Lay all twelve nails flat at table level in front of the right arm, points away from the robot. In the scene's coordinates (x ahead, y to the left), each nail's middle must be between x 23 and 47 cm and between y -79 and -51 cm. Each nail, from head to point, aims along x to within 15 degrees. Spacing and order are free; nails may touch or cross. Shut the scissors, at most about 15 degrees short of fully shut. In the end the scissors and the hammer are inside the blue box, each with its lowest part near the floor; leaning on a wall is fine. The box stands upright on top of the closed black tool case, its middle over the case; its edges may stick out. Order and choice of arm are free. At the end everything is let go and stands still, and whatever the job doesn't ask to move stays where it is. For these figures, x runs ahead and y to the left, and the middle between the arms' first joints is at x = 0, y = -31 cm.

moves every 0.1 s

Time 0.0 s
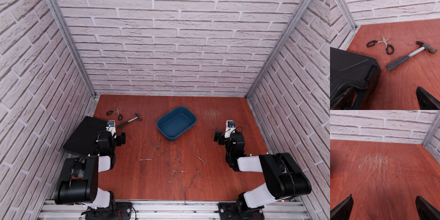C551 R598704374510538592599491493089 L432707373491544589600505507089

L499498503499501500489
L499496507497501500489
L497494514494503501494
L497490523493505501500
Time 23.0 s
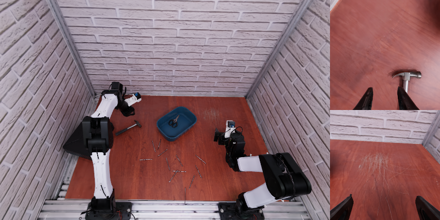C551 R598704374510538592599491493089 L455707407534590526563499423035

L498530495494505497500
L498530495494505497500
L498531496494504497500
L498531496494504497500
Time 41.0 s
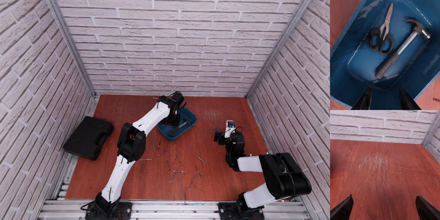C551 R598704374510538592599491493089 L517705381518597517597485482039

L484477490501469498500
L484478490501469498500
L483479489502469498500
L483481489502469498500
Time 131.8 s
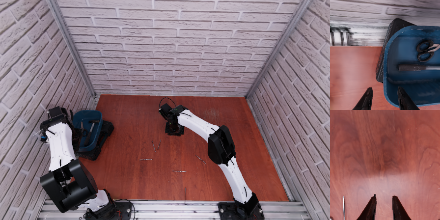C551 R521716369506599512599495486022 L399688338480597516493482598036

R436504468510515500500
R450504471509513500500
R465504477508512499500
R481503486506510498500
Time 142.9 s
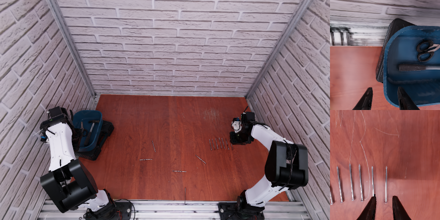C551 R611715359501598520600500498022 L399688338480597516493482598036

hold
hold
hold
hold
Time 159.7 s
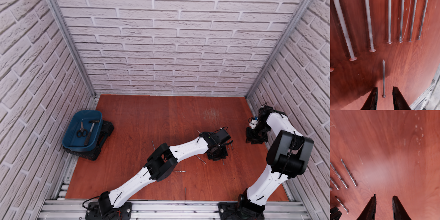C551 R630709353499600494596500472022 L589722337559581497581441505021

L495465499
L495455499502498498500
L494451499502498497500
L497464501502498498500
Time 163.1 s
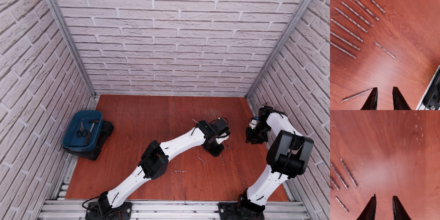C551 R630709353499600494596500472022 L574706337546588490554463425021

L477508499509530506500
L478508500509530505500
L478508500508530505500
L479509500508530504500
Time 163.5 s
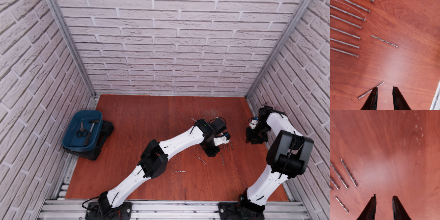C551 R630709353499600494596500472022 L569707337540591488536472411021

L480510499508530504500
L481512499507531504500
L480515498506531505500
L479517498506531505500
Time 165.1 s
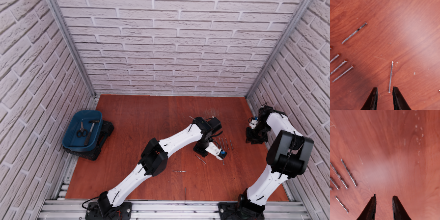C551 R630709353499600494596500472022 L562711340525596485442502418021

L485531495495511508500
L485531495495509508500
L486530495494506508500
L486528495494503508500
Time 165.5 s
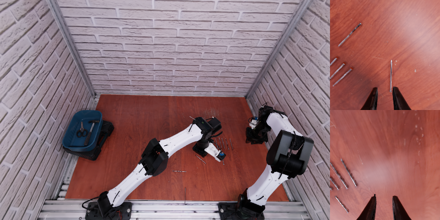C551 R630709353499600494596500472022 L561712340523596485436503423021

L486528495493502508500
L487528495493501507500
L487528495493501507500
L489524495493500506500
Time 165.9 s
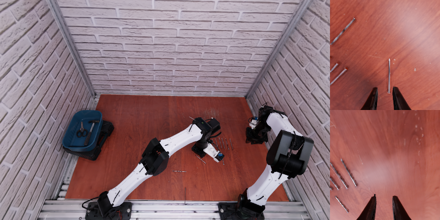C551 R630709353499600494596500472022 L559715341520597483436499424021

L492518494494500505500
L496509494496500503500
L499501495
L502496497
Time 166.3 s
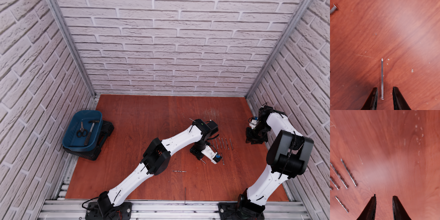C551 R630709353499600494596500472022 L557720339515597479436493424021

L503495498
L502495499
L502496499
L502496500
L501496500
L501496501
L501496501
L501496501
L501496501
L501496501
L501496501
L501496501
L503506503495501493507
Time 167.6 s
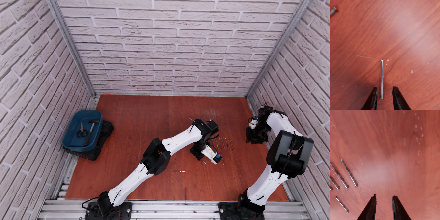C551 R630709353499600494596500472022 L557720339515596478436493424021

L505515505490501487507
L505518503491501488500
L505515507495501490500
L509508506499501492500
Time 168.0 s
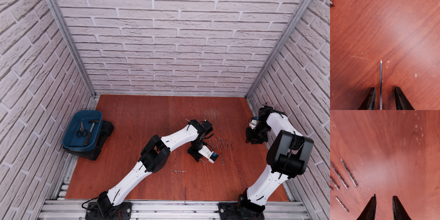C551 R630709353499600494596500472022 L557725339523592470436491424027

L508510503501502495500
L505514501500501497500
L502519499
L501513499500501500483
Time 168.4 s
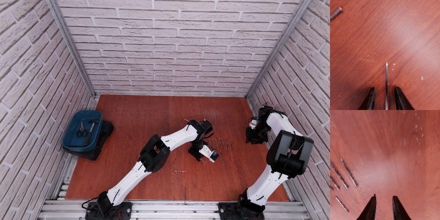C551 R630709353499600494596500472022 L559725340527592470435494424024

L499506499500501501483
L498506499499501502479
L497506499499501502489
L498488499
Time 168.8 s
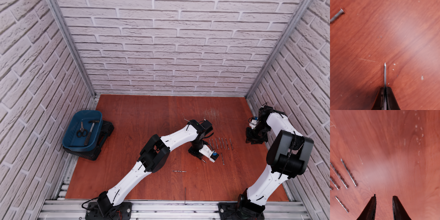C551 R630709353499600494596500472022 L559725340527592470435494424002

L498472499
L498475499
L495492497498501503499
L490512493496501506499
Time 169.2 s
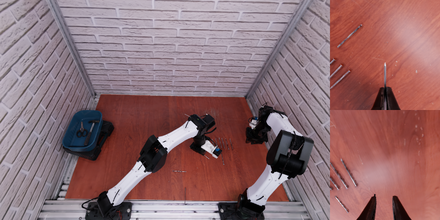C551 R630709353499600494596500472022 L560714341530591472435498424002

L492515494496501505499
L495515496497501504499
L496514496498501503499
L497514497498501503499
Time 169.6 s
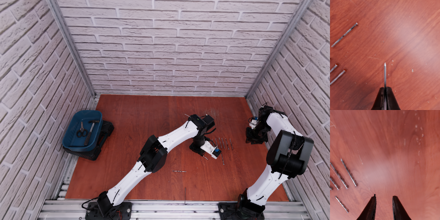C551 R630709353499600494596500472022 L559715340528592471435495424002

L497513498498501502499
L499509500
L500505500
L501503499
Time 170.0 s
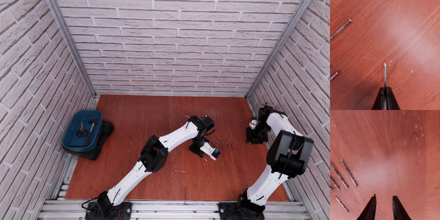C551 R630709353499600494596500472022 L558717340526592470434494425002

hold
hold
hold
hold
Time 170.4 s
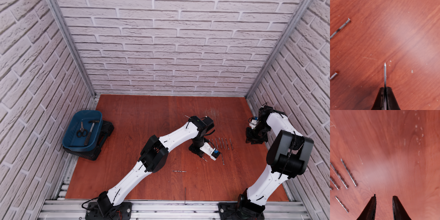C551 R630709353499600494596500472022 L558718340526592469434493425002

hold
L502498500500496501499
L503497500500492502499
L505494500500485504499
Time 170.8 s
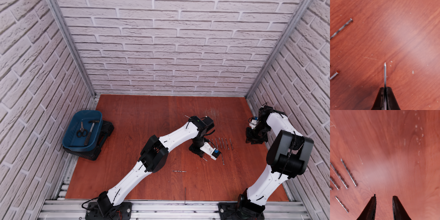C551 R630709353499600494596500472022 L559718340526592470436493424002

L506492501500480505499
L508488502501476505499
L509485503502473505499
L510482506503471505499
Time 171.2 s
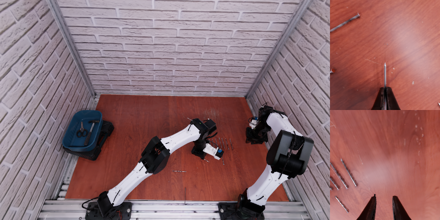C551 R630709353499600494596500472022 L560720338526592472454486412002

L512476508504469503499
L514472509505468502499
L515471510505468501499
L516469510505468500499
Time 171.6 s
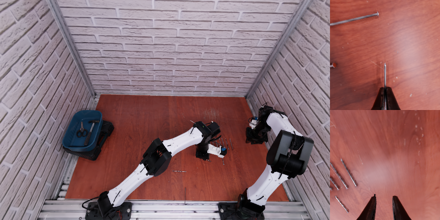C551 R630709353499600494596500472022 L563721337525594478480483404002

L517467512506468498499
L518468512506467497499
L518471512506467497499
L518470512505467496499
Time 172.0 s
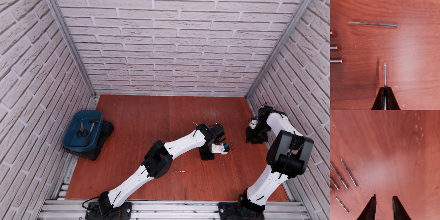C551 R630709353499600494596500472022 L565720337527595484504483402002

L519469512506467495499
L520470513506467494499
L519472513506467494499
L520473514505467493499
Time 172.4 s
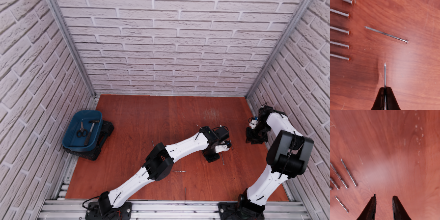C551 R630709353499600494596500472022 L570718336529595494535483408002

L520475514505467493499
L519478514505466493499
L518486513504466493499
L516494511503467494499
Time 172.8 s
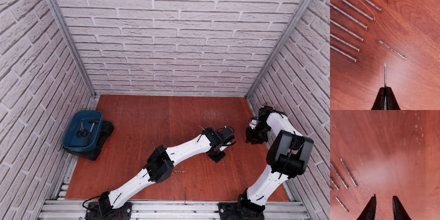C551 R630709353499600494596500472022 L575714336535594503558481421002

L516497512503467494499
L516498513503467493499
L516496513504467492499
L516494514504467490499
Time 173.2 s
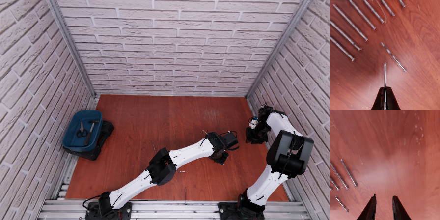C551 R630709353499600494596500472022 L579717336535593511577478440002

L515495514504467489499
L513499513503467489499
L512498513503467489499
L513493514504467487499
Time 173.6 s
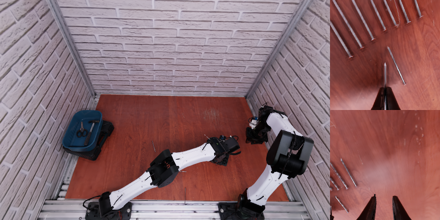C551 R630709353499600494596500472022 L581721335536591519589473463002

L514491515505467486499
L511495514504468486499
L511491515505468485499
L510491515505472485499
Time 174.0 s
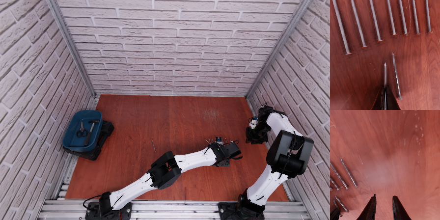C551 R630709353499600494596500472022 L584725335538589527592465484002

L506493513504475488499
L503498511503482492499
L503502510504487495499
L501505510504491497499
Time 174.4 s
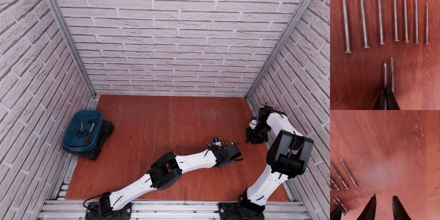C551 R630709353499600494596500472022 L587725336541585534590456500002

L500507509504494499499
L499507508504495500514
L497506507504495501513
L493496506504495502518
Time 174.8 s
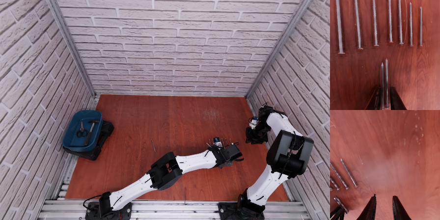C551 R630709353499600494596500472022 L589724337544583535588453501015

L487487504503495504509
L483476503503496504505
L480465502503496504500
L478451501503496504500
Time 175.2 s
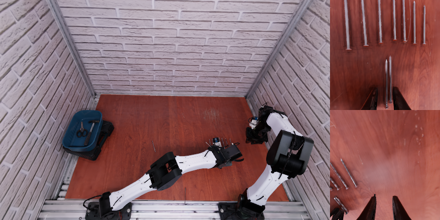C551 R630709353499600494596500472022 L586724335541585534590456501021

L481438502504496501500
L488441505505496498500
L495446508506496496500
L499454509507496495500
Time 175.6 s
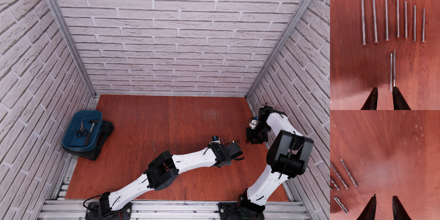C551 R630709353499600494596500472022 L582718334537587533592460502021

L500462509507496495500
L500464509507496495500
L501464510507496495500
L501467509506496495500
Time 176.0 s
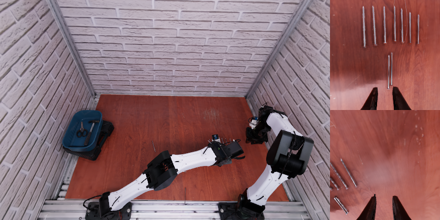C551 R630709353499600494596500472022 L582713335538585536591459502021

L501476506504497496500
L501487504503498498500
L501497501
L501503500
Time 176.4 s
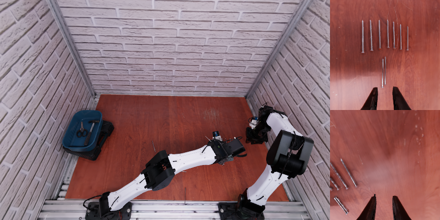C551 R630709353499600494596500472022 L582707337540583540590456503021

L501505499
L501505499
L501505500
L500506500
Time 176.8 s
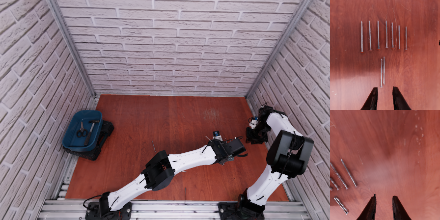C551 R630709353499600494596500472022 L583706337540582540589455503021

L500508499
L499509499
L499509499
L499509499
L499509499
L496509499499503503500
L493511499500506506500
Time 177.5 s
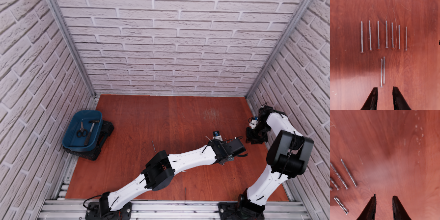C551 R630709353499600494596500472022 L582707337540583540590456502021

L488511498500510508500
L485509497501515511500
L480507496502519513500
L477498498503522513500
